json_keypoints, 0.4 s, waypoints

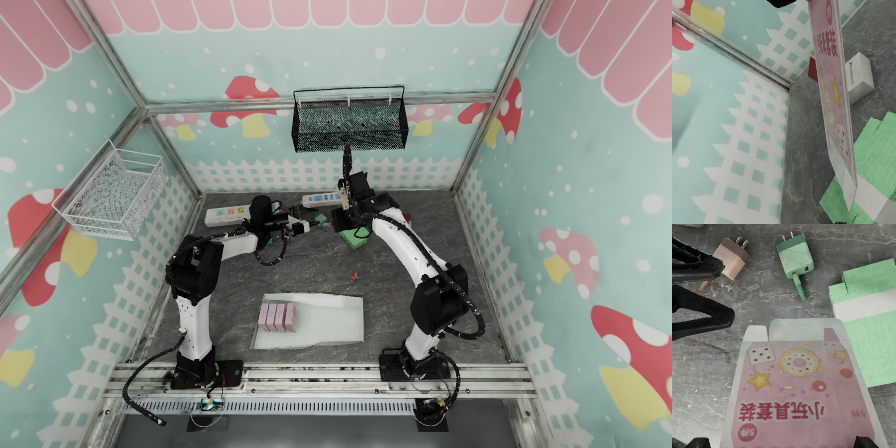R 384 -114 224, 47 33 -82, 33 -93 -18, 62. L 449 -21 170, 23 -97 -11, -56 -4 -83, 35. Camera -152 -93 922, 60 0 -80, -3 -100 -2
{"right": {"points": [326.9, -153.4, 321.6, 369.9, -75.8, 231.0, 397.2, -151.6, 216.1]}, "left": {"points": [421.6, 95.4, 183.3, 434.2, -21.7, 147.8, 464.6, -19.4, 193.1]}}

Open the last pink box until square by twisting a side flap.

{"right": {"points": [313.8, -154.5, 322.7, 373.4, -74.8, 245.2, 399.6, -146.5, 230.6]}, "left": {"points": [422.5, 93.1, 183.0, 434.7, -24.1, 146.9, 465.8, -21.7, 193.3]}}
